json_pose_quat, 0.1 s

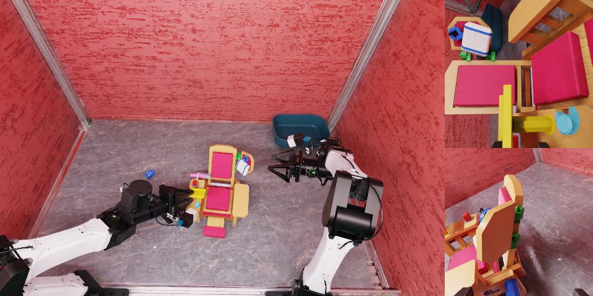R 393 -242 172, 28 94 -20, 88 -33 -34, 65. L 270 35 153, 53 -76 -37, -51 6 -86, 22. Camera -117 -55 872, 63 -1 -78, 1 -100 2
{"right": {"position": [0.393, -0.242, 0.172], "rotation": [0.462, -0.692, -0.348, -0.432], "gripper": 0.065}, "left": {"position": [0.270, 0.035, 0.153], "rotation": [0.057, -0.398, 0.727, -0.557], "gripper": 0.022}}

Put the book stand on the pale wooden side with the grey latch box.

{"right": {"rotation": [0.463, -0.691, -0.348, -0.433], "gripper": 0.066}, "left": {"position": [0.272, 0.034, 0.159], "rotation": [0.063, -0.393, 0.721, -0.566], "gripper": 0.021}}
